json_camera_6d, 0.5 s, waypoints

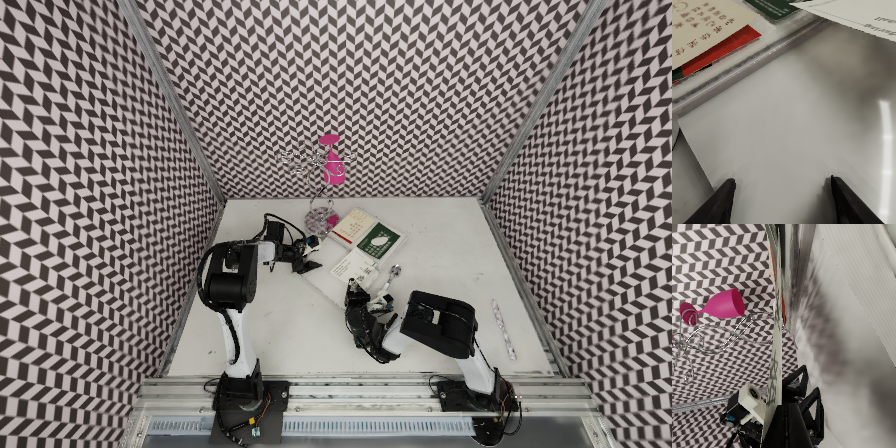R 52 189 886, -14 -69 71, -10 73 68, 1. L -70 123 1000, 81 17 56, 21 81 -54, 63. Camera 881, -1 -63 -78
{"right": {"position": [0.052, 0.189, 0.886], "rotation": [0.986, -0.021, 0.168, -0.101, 0.726, 0.680], "gripper": 0.001}, "left": {"position": [-0.070, 0.123, 1.000], "rotation": [0.551, -0.558, -0.621, 0.210, 0.813, -0.544], "gripper": 0.063}}

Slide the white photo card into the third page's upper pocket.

{"right": {"position": [0.066, 0.182, 0.902], "rotation": [0.990, -0.028, 0.136, -0.074, 0.722, 0.688], "gripper": 0.000}, "left": {"position": [-0.072, 0.134, 1.008], "rotation": [0.585, -0.563, -0.583, 0.215, 0.801, -0.559], "gripper": 0.065}}
